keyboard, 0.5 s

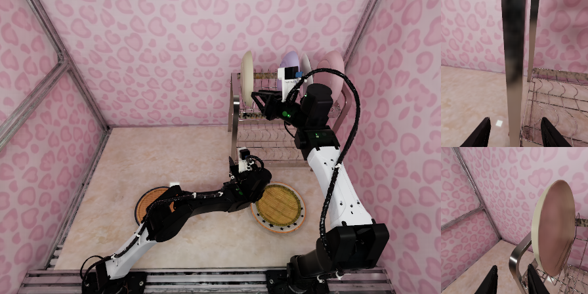R 114 419 560, -70 1 71, 68 32 66, 30. L 64 716 542, -27 9 96, 96 0 27, 57. Camera 873, 0 77 64, 100 1 0

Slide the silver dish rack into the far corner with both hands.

esc
